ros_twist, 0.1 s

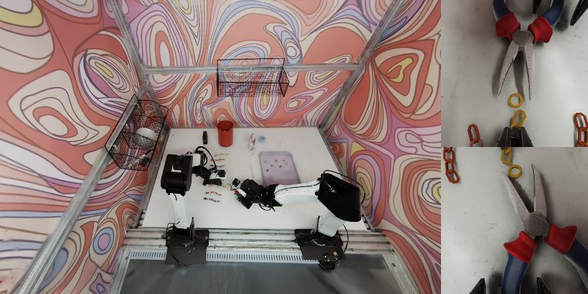R 195 39 18, 35 45 -82, 79 -62 -1, 41. L 275 153 17, -18 -68 -71, -97 26 0, 8. Camera -154 115 880, 63 3 -78, 0 -100 -4

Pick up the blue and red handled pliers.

right_twist: {linear: {x: 0.000, y: 0.000, z: 0.000}, angular: {x: 0.00, y: 0.00, z: 0.00}}
right_gripper: {position: 0.042}
left_twist: {linear: {x: 0.000, y: 0.000, z: 0.000}, angular: {x: 0.00, y: 0.00, z: 0.00}}
left_gripper: {position: 0.006}
